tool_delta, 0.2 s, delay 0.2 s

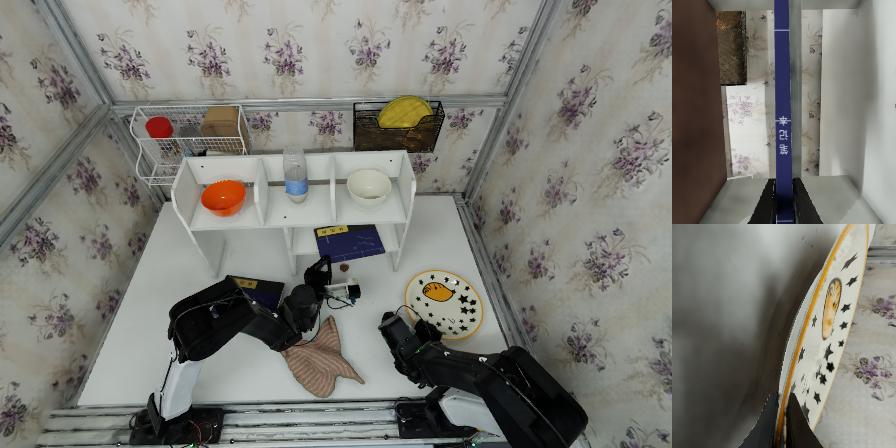R 254 853 363, 52 54 66, 31 -84 44, 4. L -31 749 517, 28 1 96, -1 100 -1, 9. Camera 876, 0 75 66, 100 1 0

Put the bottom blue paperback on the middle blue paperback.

R500502499498500501496 L500500500500500500491
